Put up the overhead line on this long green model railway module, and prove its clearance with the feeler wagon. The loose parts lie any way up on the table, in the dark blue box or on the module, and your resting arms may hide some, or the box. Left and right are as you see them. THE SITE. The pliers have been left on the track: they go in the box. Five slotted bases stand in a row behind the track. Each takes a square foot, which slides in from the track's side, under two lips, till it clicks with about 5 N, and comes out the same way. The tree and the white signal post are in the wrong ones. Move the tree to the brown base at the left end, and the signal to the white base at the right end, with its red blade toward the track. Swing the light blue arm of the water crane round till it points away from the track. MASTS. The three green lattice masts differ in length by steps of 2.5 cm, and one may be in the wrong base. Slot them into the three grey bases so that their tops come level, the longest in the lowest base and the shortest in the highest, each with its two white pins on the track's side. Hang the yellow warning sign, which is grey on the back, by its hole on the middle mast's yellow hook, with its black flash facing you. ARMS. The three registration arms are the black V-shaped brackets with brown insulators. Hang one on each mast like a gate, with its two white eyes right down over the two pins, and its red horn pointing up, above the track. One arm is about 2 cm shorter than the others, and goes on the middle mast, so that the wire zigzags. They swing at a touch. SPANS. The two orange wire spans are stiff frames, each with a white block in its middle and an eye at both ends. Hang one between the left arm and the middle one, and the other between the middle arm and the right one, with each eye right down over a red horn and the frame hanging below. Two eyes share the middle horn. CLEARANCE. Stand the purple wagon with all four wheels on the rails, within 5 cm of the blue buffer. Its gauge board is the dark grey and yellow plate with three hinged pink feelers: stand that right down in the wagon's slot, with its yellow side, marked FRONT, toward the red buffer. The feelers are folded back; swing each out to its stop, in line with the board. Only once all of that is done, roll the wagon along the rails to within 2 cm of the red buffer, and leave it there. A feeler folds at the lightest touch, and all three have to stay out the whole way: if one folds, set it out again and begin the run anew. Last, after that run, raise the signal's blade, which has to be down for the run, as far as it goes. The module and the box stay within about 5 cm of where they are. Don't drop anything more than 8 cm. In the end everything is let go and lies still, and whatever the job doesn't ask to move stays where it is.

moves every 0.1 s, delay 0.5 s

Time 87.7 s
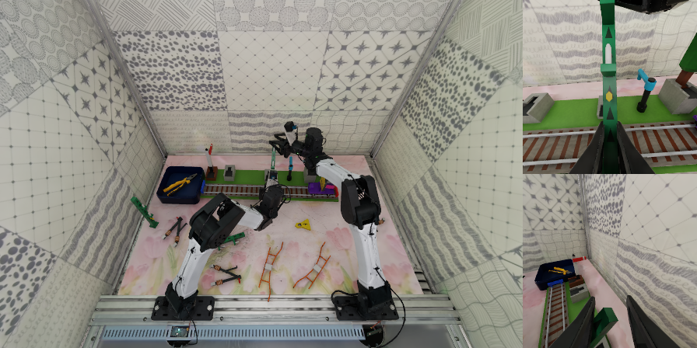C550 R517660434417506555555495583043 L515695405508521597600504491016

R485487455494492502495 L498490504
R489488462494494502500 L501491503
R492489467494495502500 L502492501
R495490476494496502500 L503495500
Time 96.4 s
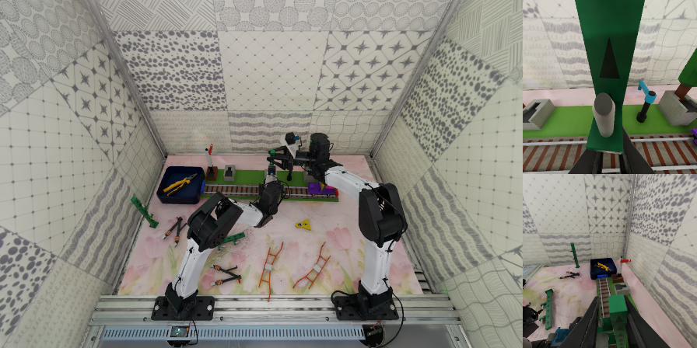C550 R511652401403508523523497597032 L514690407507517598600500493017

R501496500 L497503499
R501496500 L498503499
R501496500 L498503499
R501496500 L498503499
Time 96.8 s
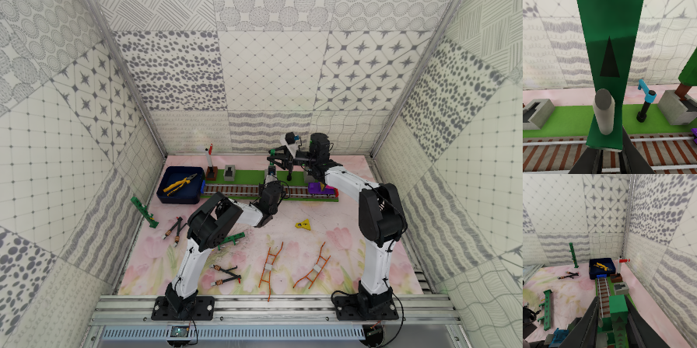C550 R511652401403508525525497597032 L514690407507518598600500493017

R501496499 L498503499
R501497499 L498504499
R501497499 L498504499
R501497499 L497504499
R501497499501499501517 L497504499
R501497499501499500517 L497504499
R501498499501499500515 L498504499
R489519482488491499500 L503491503504501497500
R475549473477485497500 L507480506507501494500
R472563475473484496500 L508480506507502493500
R483556478476484495500 L508481506506502494500
R496544483482485494500 L507483505506502495500
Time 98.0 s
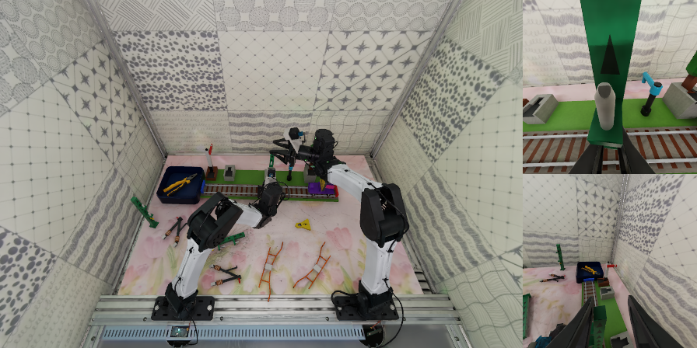C550 R517642408407501537536481591047 L512695406504523597600505494017

R502529488487488496500 L507487504504502496500
R504517491491491497500 L505492502503501497500
R504513497493493498500 L503498501
R504514501493494498500
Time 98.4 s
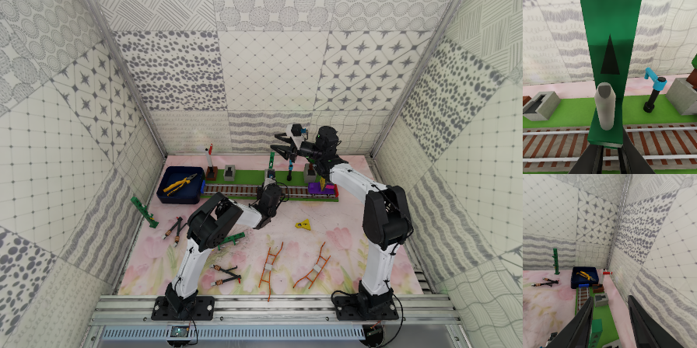C550 R515640405406499535534480592047 L512695406504523597600505495017

R503513501493494498500 L500503500
R503512499493495498500 L500504500
R503510496494495498500 L500504500
R502508495494495498500 L500503500
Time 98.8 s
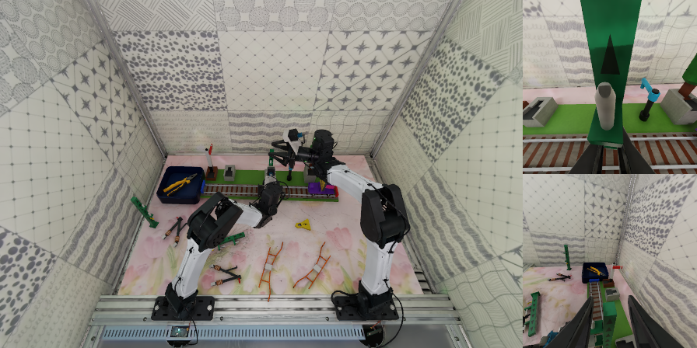C550 R513646403404504528528486595047 L513690407505518598600500495017

R502508495494495498500 L500502500
R502508495494495498500
R502507496495495499500
R502508497496496499500
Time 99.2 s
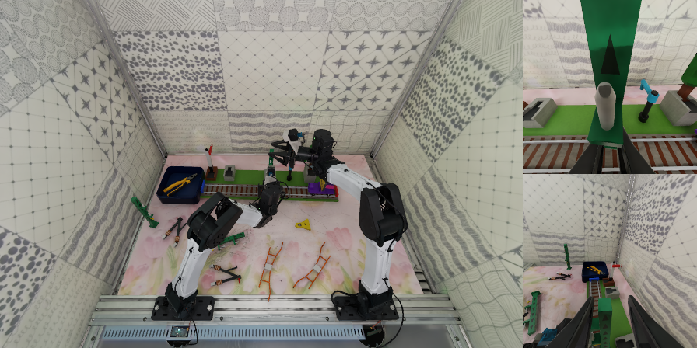C550 R514647404404504528527487595047 L513690407505517598600500495017

R501507498497498499500
R500505499
hold
hold
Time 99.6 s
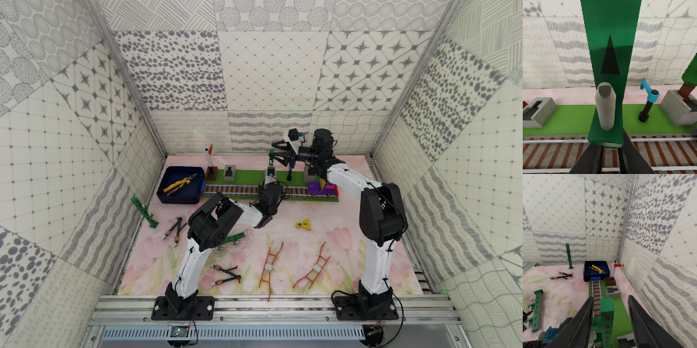C550 R514647404404505526525489596047 L513691407505517598600500495017

hold
hold
hold
hold
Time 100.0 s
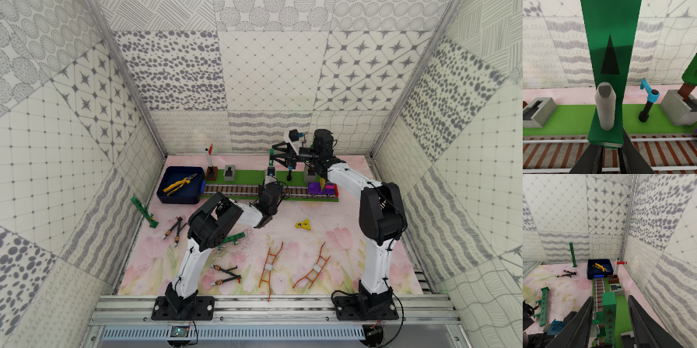C550 R514650403403507523523492597047 L513691407505518598600500495017

R500499500500500500460
R500498500500500500460
R500498500500500500472
R500498500500500500485
R500499500500500500485
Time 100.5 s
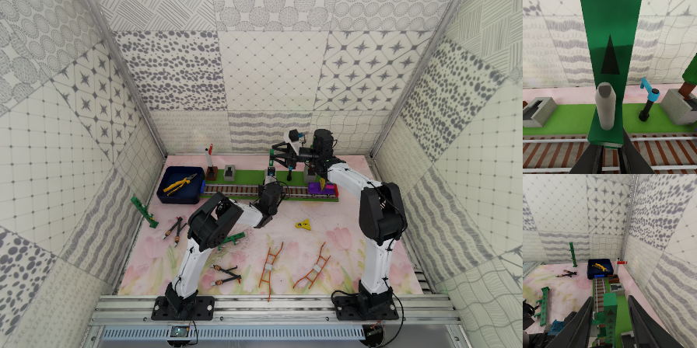C550 R514650403403507523522492597047 L513691407505518598600500495017

R500499500500500500485
hold
hold
hold
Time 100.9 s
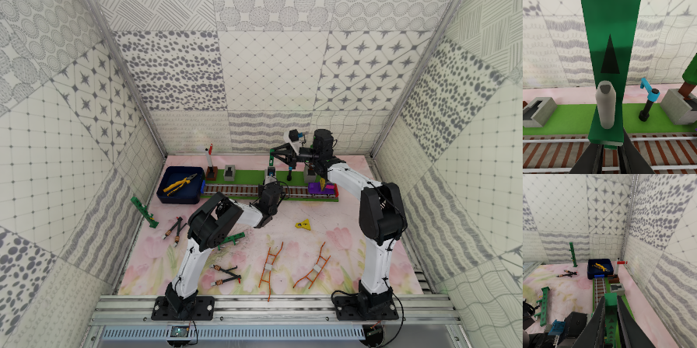C550 R514650403403507523522492597016 L513691407505518598600500494017

hold
L499500500500500500520
L499500500500500500520
L500500500500500500513
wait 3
L499499501505502500500
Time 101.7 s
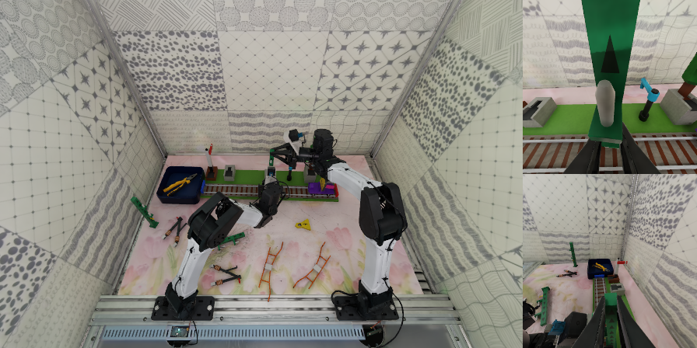C550 R514650403403508523522492597016 L513691407505518598600500494023

L499499502511504499500
L500503503514506500500
L498511502514506501500
L496511501510505502500
L496507501508503501500
L497503501506503501500
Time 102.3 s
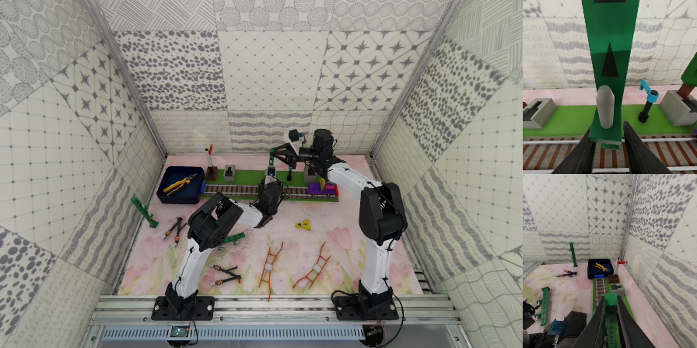C550 R514650403403508523522492597016 L514690407506515599600499494035

L497504501504502501500
L497508501
L496509501
L497509501
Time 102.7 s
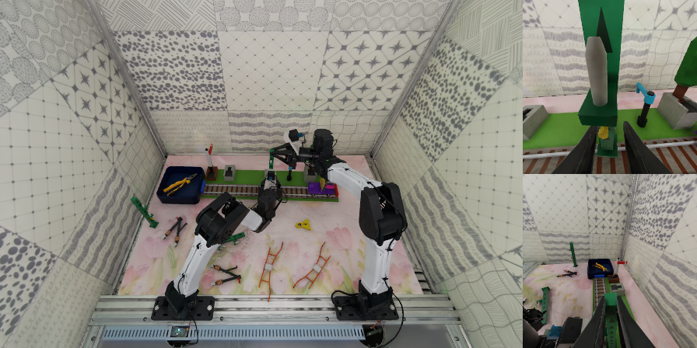C550 R514650403403508523522492597016 L515692409511504599599500489035

L497508501
L497508501
L497506501
L497506501
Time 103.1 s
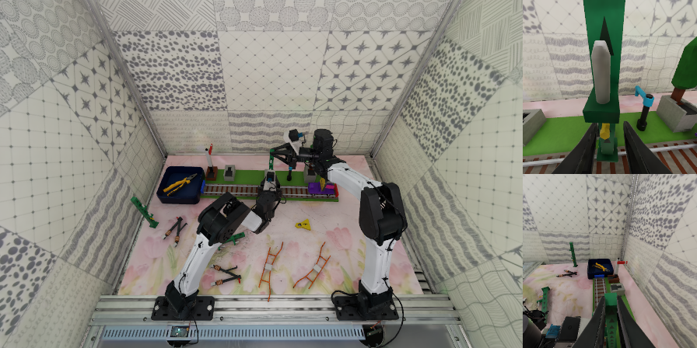C550 R514650403403508523522492597016 L515692409513499599599500487035

L497506501
L498505500
L499504499
L500502499
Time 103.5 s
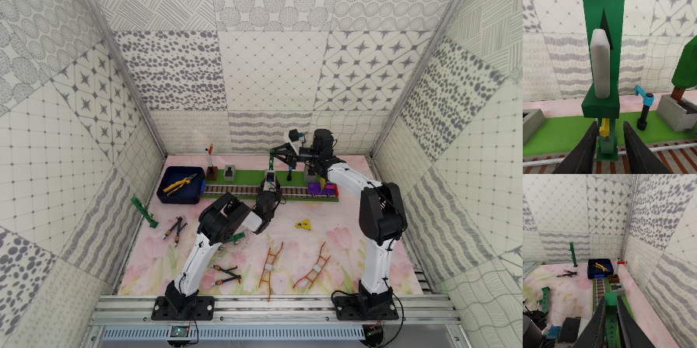C550 R514650403403508523522492597016 L515692409513499599599500487035

L500502499
L500502498
L499502499
L499502499
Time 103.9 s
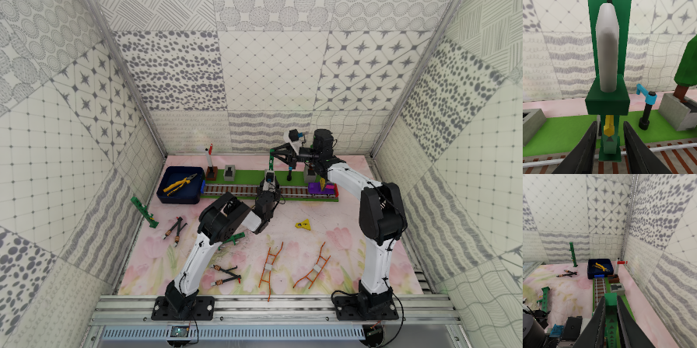C550 R514650403403508523522492597016 L514693410513499599599501487035

L500502499
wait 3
L500502500500502500500
L500504501501504500500
L500503502501504500500
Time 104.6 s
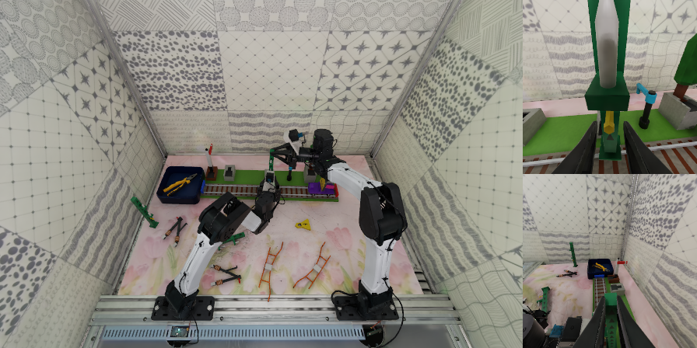C550 R514650403403508523522492597016 L514694409513499599599501487035

L499502502
L500499501500501500465
L501498500501501499465
L501498501501501499484
L500498501501500499485
L501498500501500499485
L500498500500500499485
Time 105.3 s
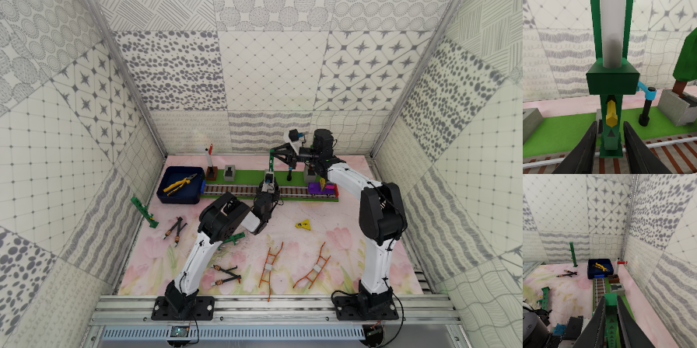C550 R514650403403507523522492597016 L514695409516500599599502484026

L500498500
L500498500
hold
L500498500
hold
L500498500
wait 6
R500499500500500500515
R500499501500500500515
R500500500500500500514
hold
R500504500
R500504500
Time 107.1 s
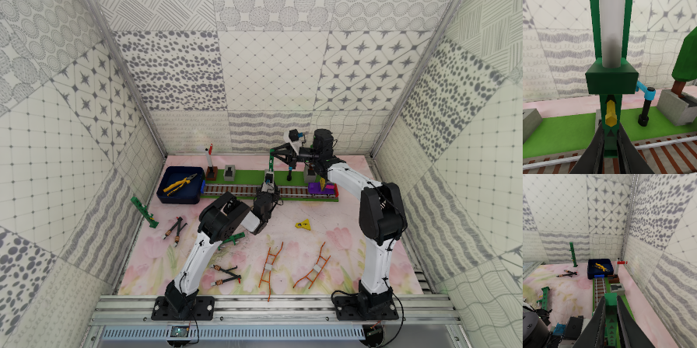C550 R514649403403507523522492597016 L514695410517500599599501483016

R505505498 L500498500
R510505497 L500498500
R519504495 L500498500
R527503492 L500498500
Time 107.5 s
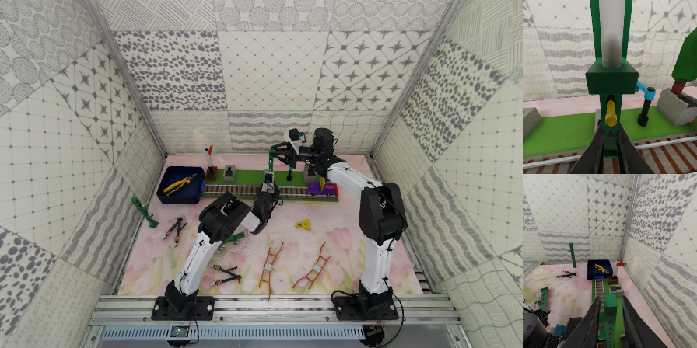C550 R514648403403507523522490597030 L514695410517500599599500483016

R532496486 L500498500
R533487479 L500498500
R531481474502497500500 L500497505498496500490
R528482473502497500500 L499497509496493500490
R519488478500497500500 L499496510497492499490
R510496483499497500500 L498491515497490498490
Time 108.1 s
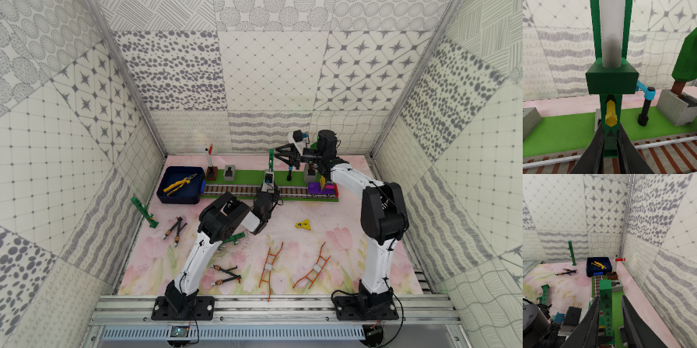C550 R520652404403508525524494597030 L514696410517500599599500483016

R503500488498497499500 L497490517496487497490
R501502489497497499500 L498492514496490497490
R501501490498498500500 L499497512497493497490
R501499491 L499504510497496498490
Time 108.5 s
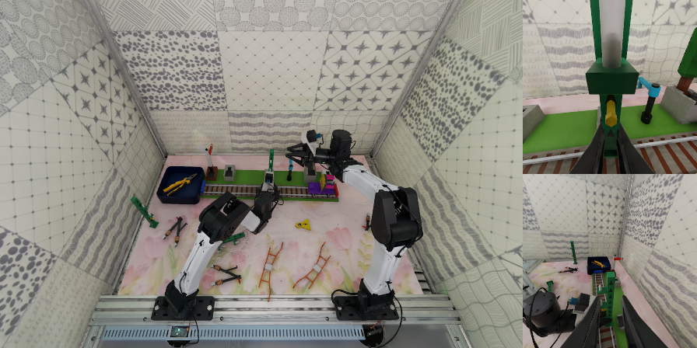C550 R530647400404507526525491596030 L513697411514503599599502486016

R501498492 L500504511498498498490
R501496493 L501502510
R501494494 L502506509
R501496496 L501509510
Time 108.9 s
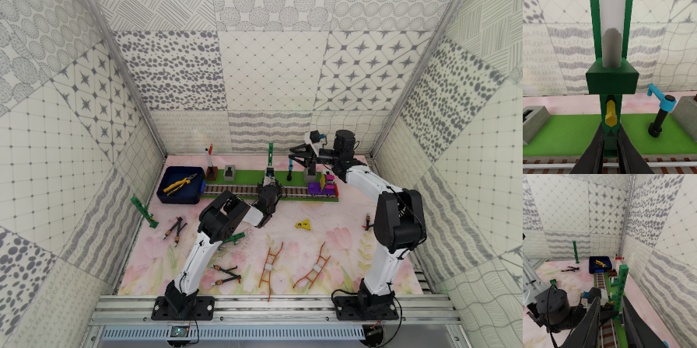C550 R531647399403507525524491597030 L512695415505505600600501495016

L501511512
R501503501 L500514513
R500504502 L499515511
R500503502 L499514508
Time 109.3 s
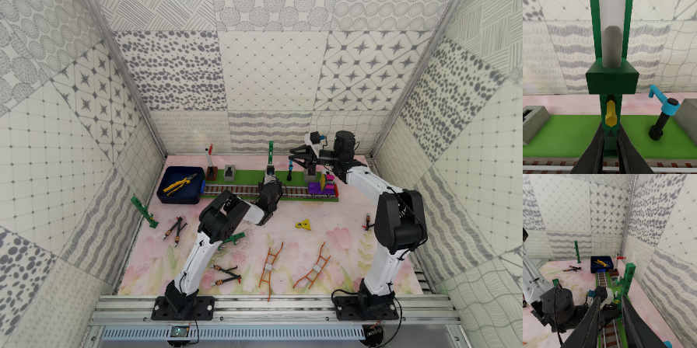C550 R531648398403508523523492597030 L513694416503508600600501497016

R500503501 L500512506
R500503502 L501510505
R500503502 L501509505
R500502502 L501510505
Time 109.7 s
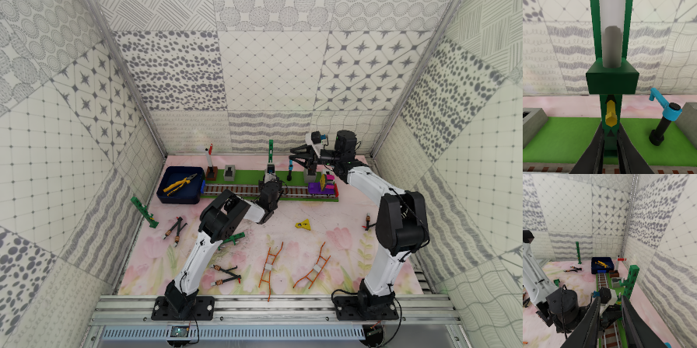C550 R531646396403507523522491597030 L513694418502507600600500498016

R500503501 L501509505
R500503501 L500506503
R500503501 L500502502
R500502501
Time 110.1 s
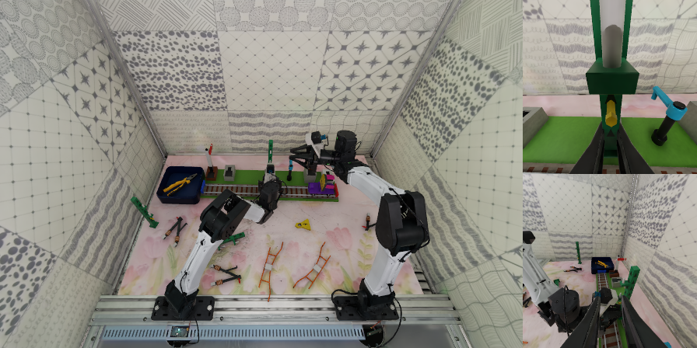C550 R532646396403507523522491597030 L513695418502507600600500498016

R500502501 L501498500
R500502501
R500502501
R500502501
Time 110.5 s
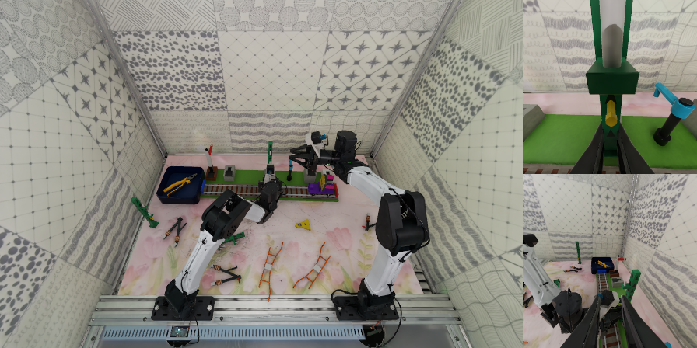C550 R532646396403507523522491597030 L513698420502508600600500498016

R500502501 L501507500499500500490
R500502501 L501513501498500500490
R500502501 L501516501
R500502501 L501517501497500501490
R500502501 L500516501
R500502501 L500512501
R500502501 L500511501
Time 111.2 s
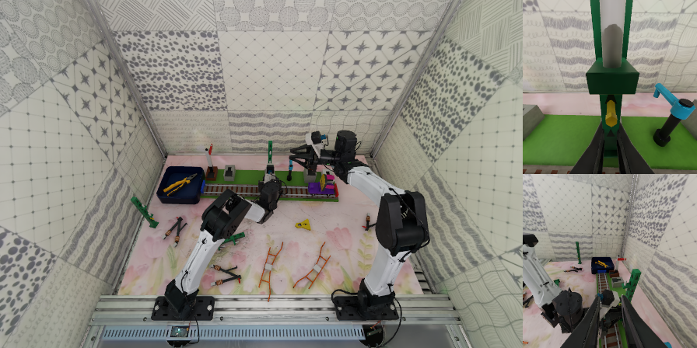C550 R532646396403507523522492597030 L513698420502508600600499498016

L499511501
L500510501499500500490
L499508501
L499504502
